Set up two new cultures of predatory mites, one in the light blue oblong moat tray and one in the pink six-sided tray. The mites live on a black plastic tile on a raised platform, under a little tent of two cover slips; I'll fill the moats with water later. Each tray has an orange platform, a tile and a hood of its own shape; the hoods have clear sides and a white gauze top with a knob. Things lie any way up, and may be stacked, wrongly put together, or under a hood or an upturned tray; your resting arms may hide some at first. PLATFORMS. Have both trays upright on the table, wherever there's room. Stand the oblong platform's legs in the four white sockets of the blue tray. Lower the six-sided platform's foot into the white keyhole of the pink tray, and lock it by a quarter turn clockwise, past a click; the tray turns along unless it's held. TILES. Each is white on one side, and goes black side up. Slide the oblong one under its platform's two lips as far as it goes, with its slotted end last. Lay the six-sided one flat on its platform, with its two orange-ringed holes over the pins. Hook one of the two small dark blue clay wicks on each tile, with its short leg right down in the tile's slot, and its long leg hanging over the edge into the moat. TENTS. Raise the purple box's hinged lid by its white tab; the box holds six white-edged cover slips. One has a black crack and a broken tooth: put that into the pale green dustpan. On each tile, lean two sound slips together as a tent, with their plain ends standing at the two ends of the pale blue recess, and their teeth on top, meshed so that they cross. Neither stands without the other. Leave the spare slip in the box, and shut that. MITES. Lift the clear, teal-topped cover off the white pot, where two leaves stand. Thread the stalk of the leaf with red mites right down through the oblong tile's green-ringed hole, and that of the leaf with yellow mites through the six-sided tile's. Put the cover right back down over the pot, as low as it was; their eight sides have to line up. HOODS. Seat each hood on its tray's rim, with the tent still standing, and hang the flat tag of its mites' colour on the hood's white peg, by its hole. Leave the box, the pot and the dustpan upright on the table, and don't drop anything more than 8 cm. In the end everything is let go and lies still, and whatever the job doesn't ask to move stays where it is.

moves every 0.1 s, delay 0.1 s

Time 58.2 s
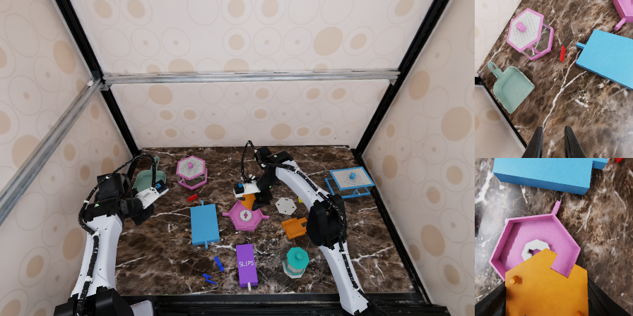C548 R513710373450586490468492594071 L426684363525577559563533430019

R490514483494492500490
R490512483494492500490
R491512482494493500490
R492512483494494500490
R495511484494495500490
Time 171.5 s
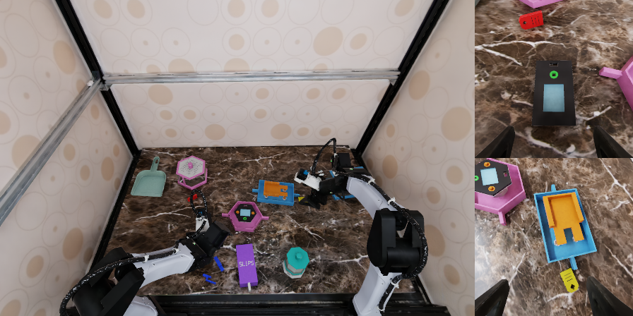C548 R562702377442574533536486592080 L467723351490569571598496517078

R524481494506510494500
R526480493507511493500
R526480492507511493500
R526481491506511493500
R526481492506511494500
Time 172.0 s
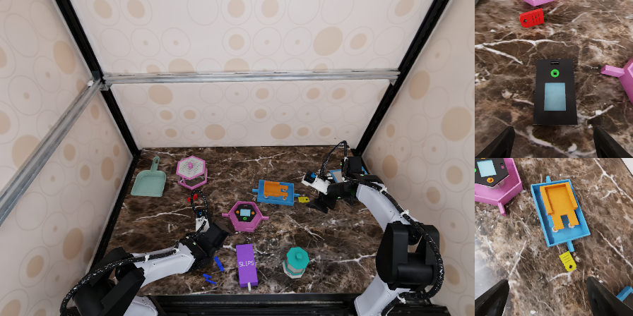C548 R569698372448575541542481589080 L466723351489570571598497517078

R525483492506510494500
R524484491505510494500
R524484492505510494500
R524484491505510494500
R525484489505510494500
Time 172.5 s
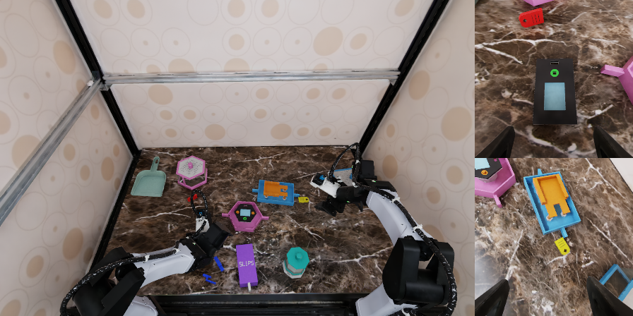C548 R575694368454575548548476584080 L466723351490570571598497517078

R526484487505511494500
R526484486505511493500
R526485486504511493500
R524486487504510494500
R524487487503510494500
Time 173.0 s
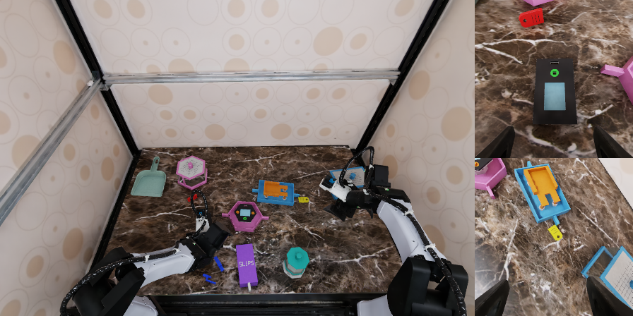C548 R581690363461574555554470579080 L466723351490570571598497517078

R523489486503510494500
R523488486503510494500
R518490490503508495500
R517491492502507495500
R516492492502507495500
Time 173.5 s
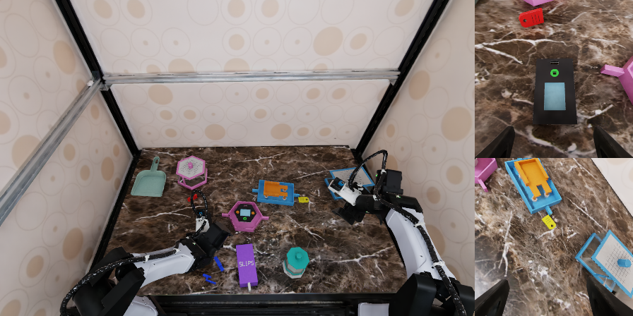C548 R587687359467573559559467574080 L466723351490570571598497517078

R517492491502507494500
R516491491503507494500
R515491492503506494500
R515493492502506495500
R515493493502506495500
